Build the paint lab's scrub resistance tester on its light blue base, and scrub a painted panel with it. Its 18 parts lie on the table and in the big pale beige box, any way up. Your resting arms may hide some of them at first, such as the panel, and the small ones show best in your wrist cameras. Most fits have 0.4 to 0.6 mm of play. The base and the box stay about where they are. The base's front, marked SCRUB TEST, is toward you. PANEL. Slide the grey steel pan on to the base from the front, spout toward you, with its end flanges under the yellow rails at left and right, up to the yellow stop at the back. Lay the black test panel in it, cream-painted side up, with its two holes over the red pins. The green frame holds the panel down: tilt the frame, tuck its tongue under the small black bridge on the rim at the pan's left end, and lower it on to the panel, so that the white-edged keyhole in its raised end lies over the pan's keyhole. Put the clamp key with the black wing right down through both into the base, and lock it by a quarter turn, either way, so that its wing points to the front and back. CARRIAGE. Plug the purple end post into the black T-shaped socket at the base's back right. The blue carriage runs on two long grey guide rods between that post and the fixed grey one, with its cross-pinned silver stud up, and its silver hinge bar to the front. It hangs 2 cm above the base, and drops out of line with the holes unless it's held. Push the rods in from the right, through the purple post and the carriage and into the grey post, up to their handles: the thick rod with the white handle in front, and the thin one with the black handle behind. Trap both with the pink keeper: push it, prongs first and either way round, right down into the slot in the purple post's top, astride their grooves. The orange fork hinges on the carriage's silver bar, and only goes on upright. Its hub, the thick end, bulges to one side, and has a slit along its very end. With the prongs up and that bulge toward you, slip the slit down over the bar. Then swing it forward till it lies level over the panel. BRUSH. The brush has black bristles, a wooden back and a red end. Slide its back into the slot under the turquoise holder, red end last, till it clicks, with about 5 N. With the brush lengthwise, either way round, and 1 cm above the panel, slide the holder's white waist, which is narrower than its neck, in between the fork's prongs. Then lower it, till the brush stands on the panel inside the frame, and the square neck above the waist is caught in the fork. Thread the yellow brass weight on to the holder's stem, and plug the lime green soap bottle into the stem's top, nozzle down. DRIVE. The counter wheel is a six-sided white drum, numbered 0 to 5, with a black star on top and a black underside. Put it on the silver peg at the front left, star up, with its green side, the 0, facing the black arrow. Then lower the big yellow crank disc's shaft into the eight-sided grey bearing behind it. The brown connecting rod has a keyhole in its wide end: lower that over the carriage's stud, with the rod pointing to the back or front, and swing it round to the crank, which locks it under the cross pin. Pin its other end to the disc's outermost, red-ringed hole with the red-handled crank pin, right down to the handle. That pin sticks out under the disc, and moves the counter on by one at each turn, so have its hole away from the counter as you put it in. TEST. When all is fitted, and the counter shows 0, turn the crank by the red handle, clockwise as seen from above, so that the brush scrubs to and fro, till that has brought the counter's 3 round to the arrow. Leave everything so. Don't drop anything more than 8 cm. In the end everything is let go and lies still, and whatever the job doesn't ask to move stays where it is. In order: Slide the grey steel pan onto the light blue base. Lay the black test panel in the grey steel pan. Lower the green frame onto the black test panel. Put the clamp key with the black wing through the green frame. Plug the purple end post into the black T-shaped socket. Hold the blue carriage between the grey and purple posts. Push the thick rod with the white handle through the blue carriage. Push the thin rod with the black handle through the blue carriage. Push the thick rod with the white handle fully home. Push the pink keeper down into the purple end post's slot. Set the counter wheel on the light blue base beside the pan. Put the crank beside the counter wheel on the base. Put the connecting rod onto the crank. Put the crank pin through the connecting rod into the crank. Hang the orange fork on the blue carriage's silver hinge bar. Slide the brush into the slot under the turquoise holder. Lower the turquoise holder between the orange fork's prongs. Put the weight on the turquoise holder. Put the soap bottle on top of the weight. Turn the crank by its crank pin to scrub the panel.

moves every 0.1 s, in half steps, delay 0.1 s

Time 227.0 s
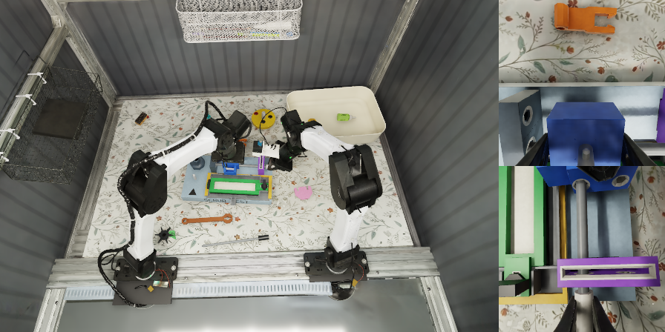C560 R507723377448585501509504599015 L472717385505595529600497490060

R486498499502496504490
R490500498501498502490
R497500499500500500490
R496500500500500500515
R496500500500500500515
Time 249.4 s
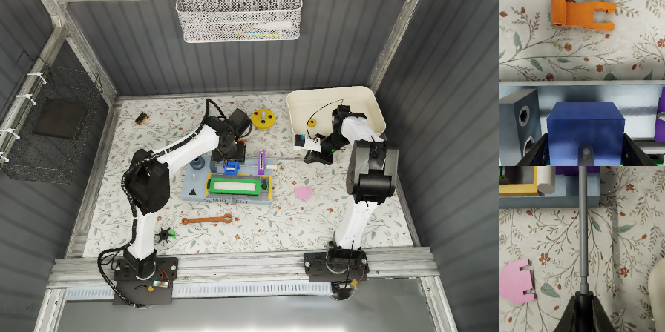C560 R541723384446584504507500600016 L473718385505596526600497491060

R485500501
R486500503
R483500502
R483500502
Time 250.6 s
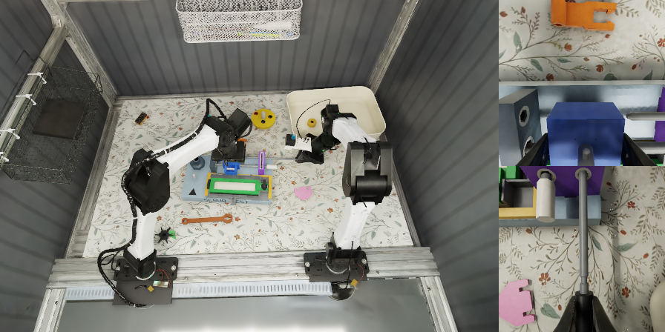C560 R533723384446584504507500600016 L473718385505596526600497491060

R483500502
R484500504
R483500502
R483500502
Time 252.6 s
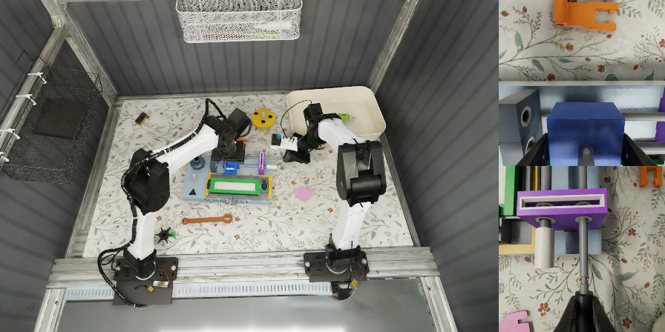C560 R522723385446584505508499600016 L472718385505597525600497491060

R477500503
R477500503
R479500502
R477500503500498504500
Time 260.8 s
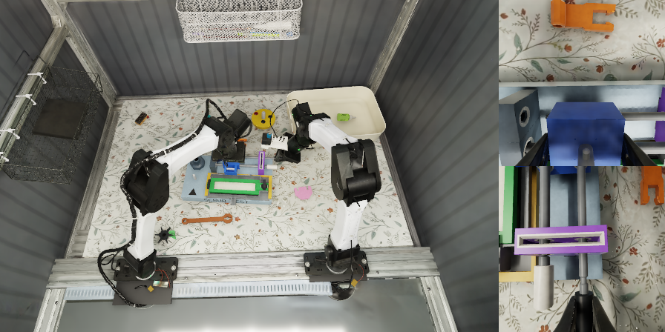C560 R514723386447584504509501600015 L473718385506596527599497490060

R459500504502500508500
R455498506504498507500
R451498506505498509500
R451498506505498509500
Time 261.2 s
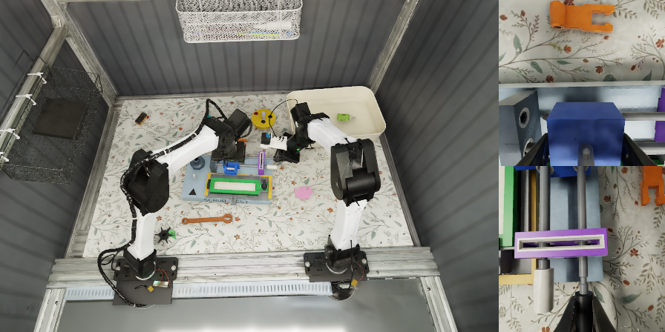C560 R514723386447584504509502600015 L473718385506596527599497489060

R446498506506498511500
R442498506506498511500
R440498507506498511500 L498500496
R500500500500500500500 L498500496
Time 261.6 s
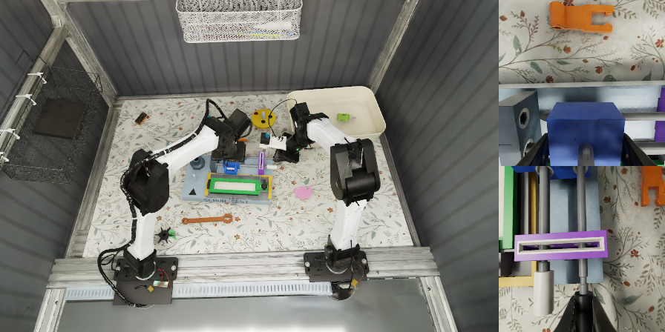C560 R513723386447584504510502599015 L473718385506596527599497489060

L498500496
L498500496
L498500496
R498500501 L497500495
R501500502 L499500494
L499500494
L497498495
L497498495
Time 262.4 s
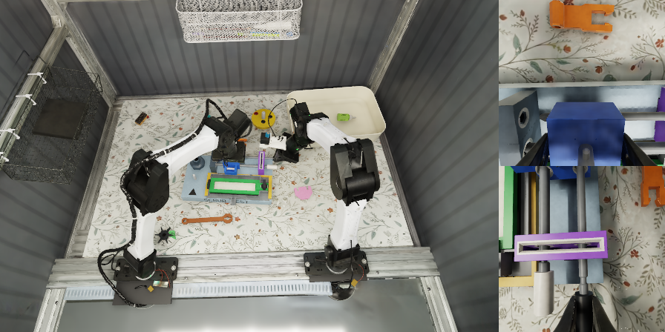C560 R513723386447585504510502600015 L473718385506596527599497490060

L498498496
L498500496
L498500496
L498500496
L498500496
R494500501 L498500496
R488500502
R488498502499502503500
R481498503
R474498502500500504500
R472498503
R468498504
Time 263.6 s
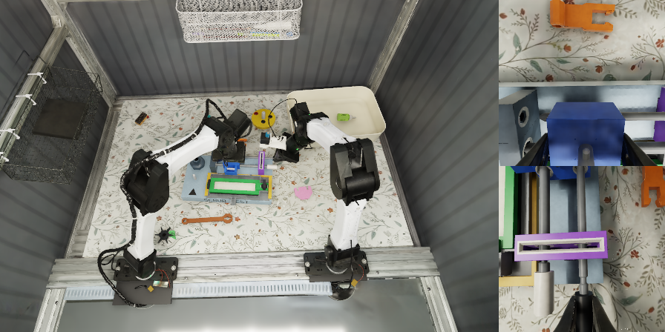C560 R513723386447584503509502600015 L473718385506596527599496490060

R462498505501500506500
R459498504502500508500
R454498504502500508500
R451498506502500508500
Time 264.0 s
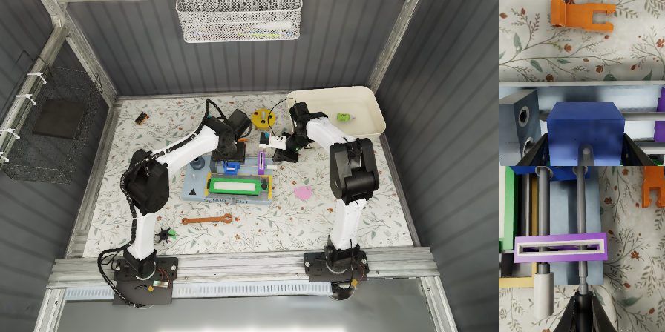C560 R513723386447584503509503600015 L473718385506596527599497490060

R451498506503500510500
R446498506503500510500
R446498506503500510500
R446498506503500510500
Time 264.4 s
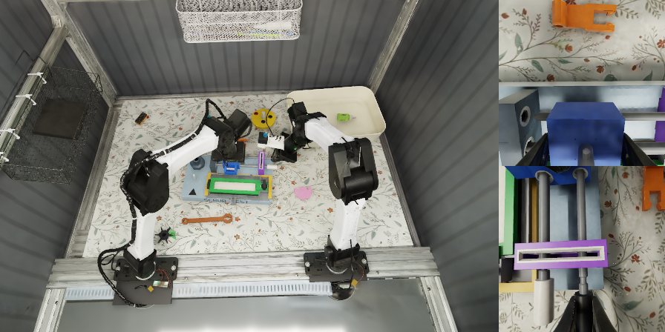C560 R511723386446584503510503599015 L472717385505596527600497491060

R442498506504500512500
R438498506502498512500
R438498506504498512500
R433498506503498514500
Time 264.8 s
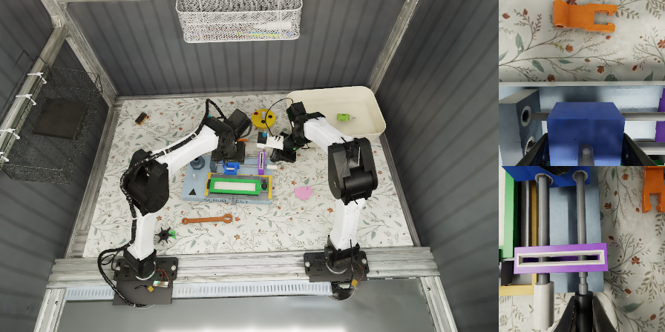C560 R511723386446584503510503599016 L472717385505596527600497491060

R500500500500500500500
R500500500
hold
hold
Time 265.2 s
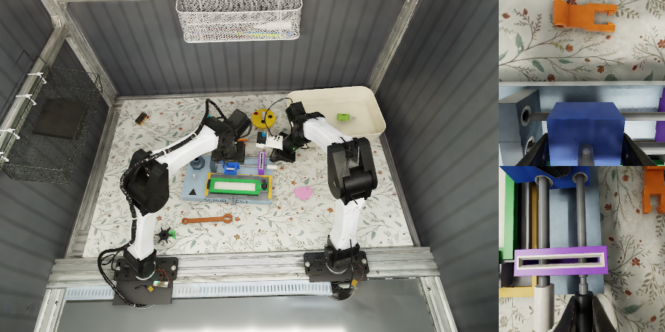C560 R510723386446584502510503599016 L472717385505596527600497491060

R500500500
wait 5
R496500500
R489500501499500503500
R488500502
R483500502
R476500502500500504500
R474500502
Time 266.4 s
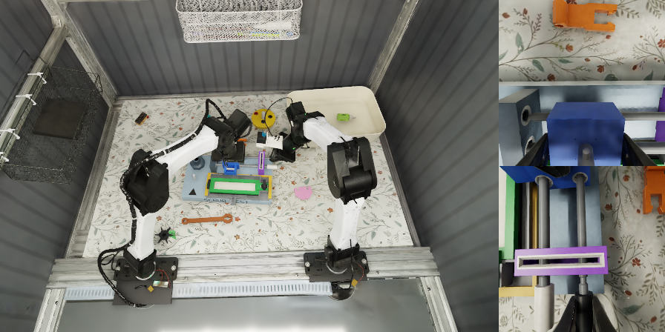C560 R510723386446584502509504599016 L472717384505596527600497491060

R470500503501500506500
R463500504502500508500
R463500504502500508500
R456500503503500510500
R450500504501500511500
R450500504501500511500
R444500505502500512500
R439500505502500512500
R438498506503500514500
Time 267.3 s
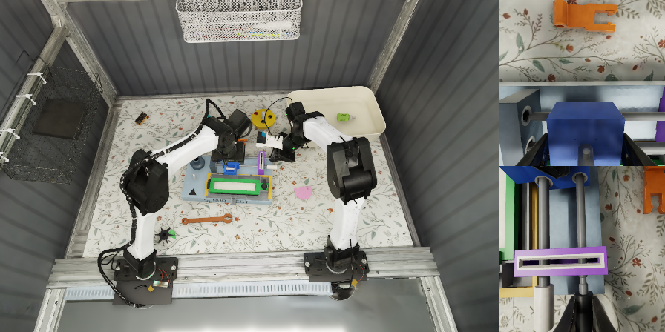C560 R510723386446584502510505599016 L472717385505596527600497491060

R433498506503498514500
R426498506504498516500
R500500500500500500500
hold
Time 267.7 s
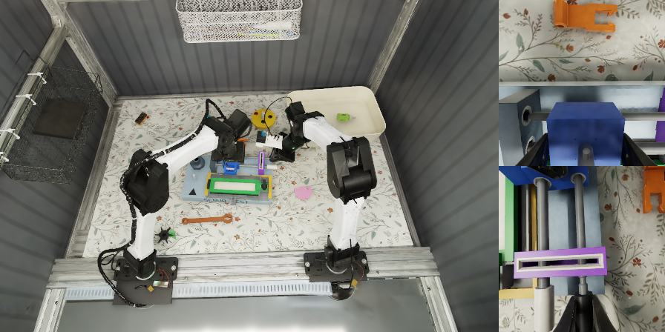C560 R510723386446584502511505599016 L472717385505596527600497491060

hold
R496500500
R496500500 L502500499499500498490
R495500498 L501498502
R496500500 L501498502500500500524
L501498502502500499524
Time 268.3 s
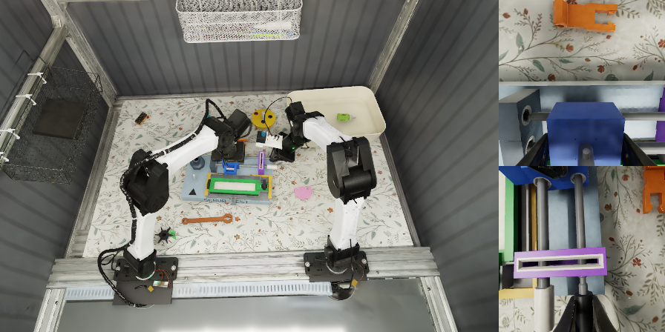C560 R510723386446584501511505599016 L472717384506596526599497490063

L498498508504500500517
L487508534509494504500
L480518543511492508500
L477524546512490510500
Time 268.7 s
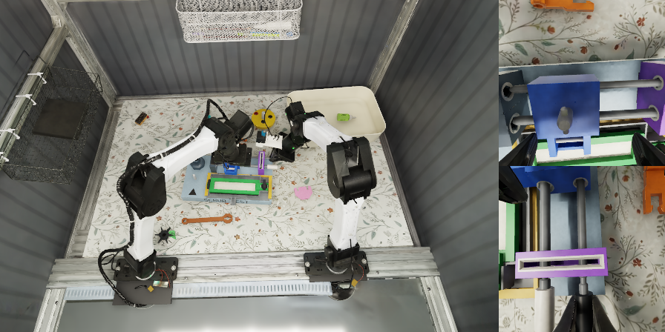C560 R510723386446584501511505599016 L476714378511597521599492486083

L479522545512492510500
L482522539509492509500
L489522526506496508500
L497514515505498504500
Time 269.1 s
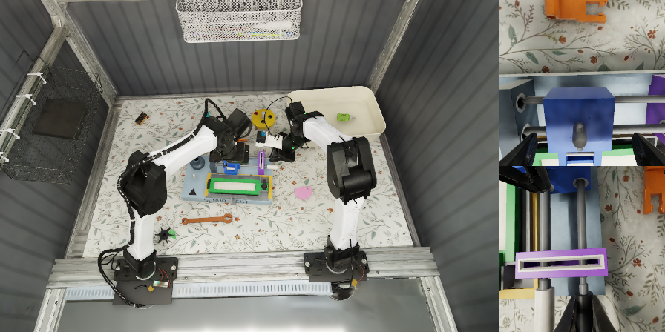C560 R510723386446584501511505599016 L473716382508597524599495489083

L499502507
hold
hold
hold
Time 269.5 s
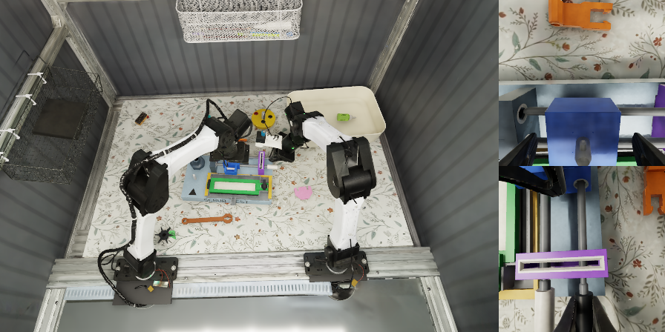C560 R509723386446584501511505599016 L473717384506596527599496490083

hold
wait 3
R504502500
R504500500
R506500499
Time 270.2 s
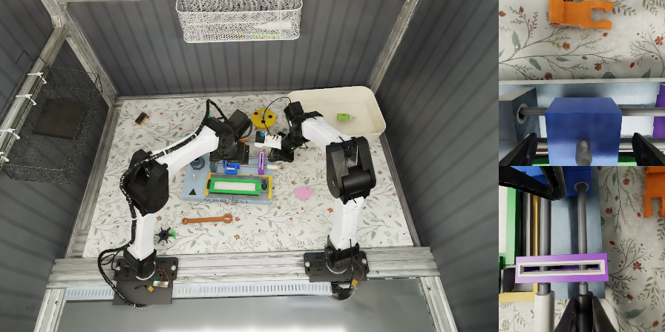C560 R509723386445584501510505599015 L473717384506596526599496490083

R506502499
R506502499
R504500500
R506500499
R504500500
R504502500 L503496501
R504500500
R504500500
R504502498
hold
R497502499500500500500
R490500498499500503500
R484502500500500504500
R480502501499500507500
R476502502500500509500
R470502503501500511500
R470502503499500512500
R465502503500500513500
R461500503501500515500
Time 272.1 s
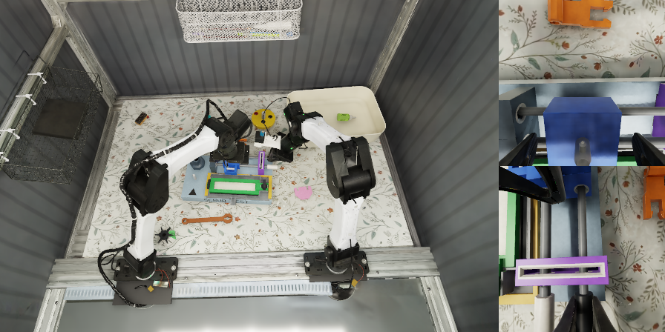C560 R508723386445583501510505599015 L473717384506596526599496490083

R463500504500500513500
R468500504499500512500
R468500504499500512500
R468500504499500512500
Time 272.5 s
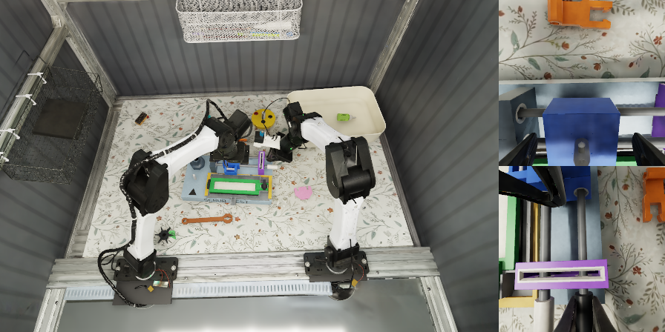C560 R507723386444583502510505599015 L473717384507596526599496490083

R468500504499500512500
R468500504499500512500
R468500504499500512500
R468500504499500512500
R468500499499500512500
R471500497499500512500
R481502494499502507500
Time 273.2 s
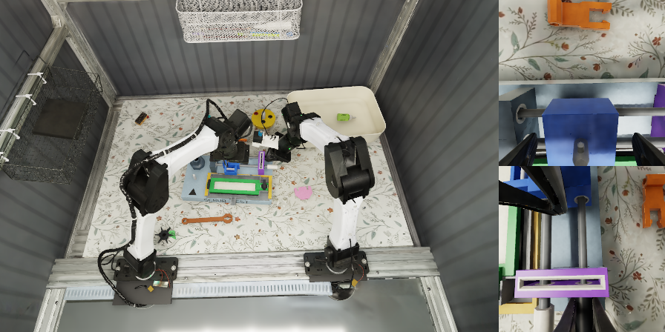C560 R506723386442582502510505599016 L473717384507596526599496490083

R481504494499500507500
R482504496499500507500
R483506498499500507500
R481504499499500507500
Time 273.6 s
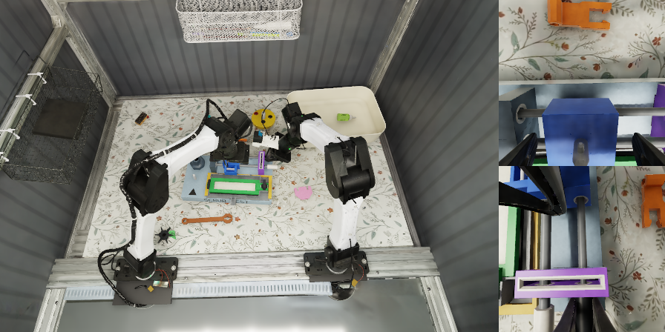C560 R506723386442581502510505599016 L473717384507596526599496490083

R482504500499500507500
R482502500499500507500
R481500499499500507500
R481500499499500507500
R481502499499500507500
R481500499499500507500
R481502499499500507500
R481502499499500507500
R481502499499500507500
R481502499499500507500
R481502499499500507500
R488500499500500504490
R495500498501500502490
R495500498
R495500498500500500515
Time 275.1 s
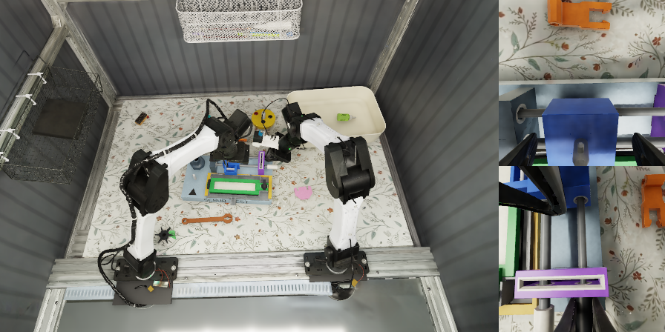C560 R506723386442581502510505599015 L473717384507596526599496490083

R495500498500500500515
R496500497500498500511
R497504490
R497502490
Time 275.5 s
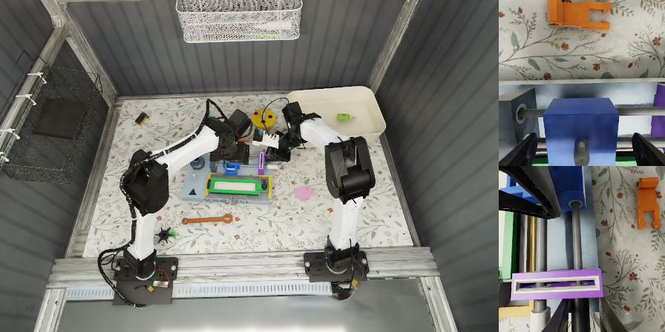C560 R505723387441581504511504599029 L473717384507596526599496490083

R497502490
R497502490
R497502490
R497502490
R497502490
R498502492
R498502492
R497502495
R497502495
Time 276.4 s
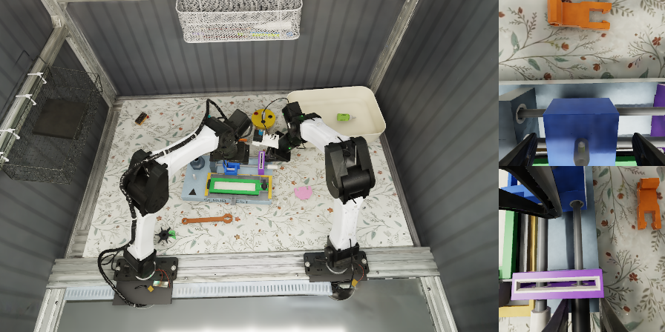C560 R505723387441581503510503599029 L473717384507596526599496490083

R508500494
R519498492
R546492489
R576488485496500500500
R584486487
R587472485496506497500 L496490502
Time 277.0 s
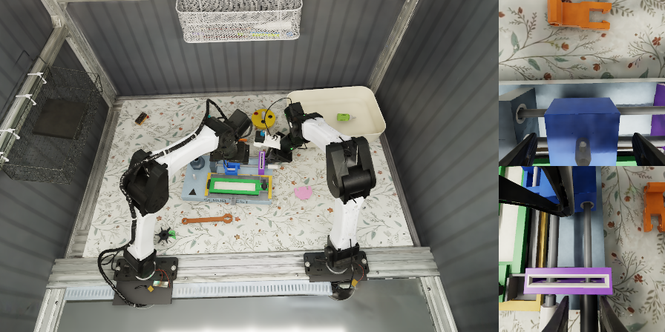C560 R507722386438579500507505600029 L473717384507596526599496490083

R575462478496506497500 L493478504501498502500
R555464475498506501479 L491450500
R539470479502506504479 L486428496499500503500
R530484484501506502489 L482432492
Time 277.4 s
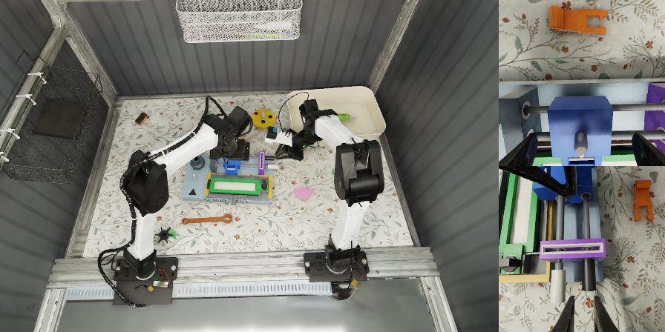C560 R514715384435576501508505600012 L474712385507596527599495490083

R532510479497506499493 L454446499497502504500
R534530475494508497494 L426468506497502506500
R539542470493508495500 L408480515496504505500
R536530483496508493500 L433492511496504505500
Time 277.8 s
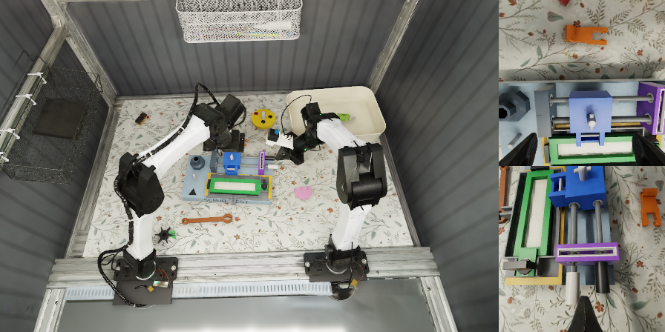C560 R513717379431572498507510599000 L466700387508595530599495491083

R535522493501508493500 L438500508496508505500
R535518497501508493500 L437506509495510503500
R536524492500508491500 L426506514496510502500
R536520495500508491500 L439506512498508501500
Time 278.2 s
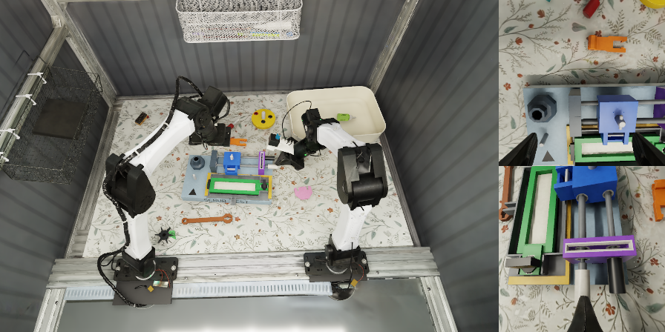C560 R514719378430571497507511599000 L457698390507595530599496490083

R536518495499508489500 L440504514500506500500
R536520495498508488500 L440506516500508500500
R536522492496508488500 L431508523502506499500
R536522492496508488500 L442508522
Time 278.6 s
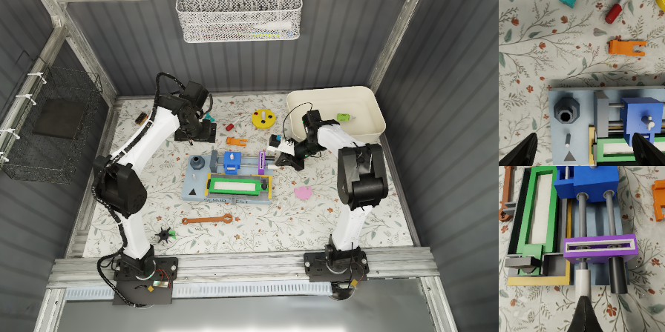C560 R514719377429570498507511599000 L446696393507595531599496490083

R536522492495508487500 L440510523503504501500
R536522492497508486500 L441512525504506500500
R536522492496508484500 L431514528504506500500
R539522493496508484500 L442514522
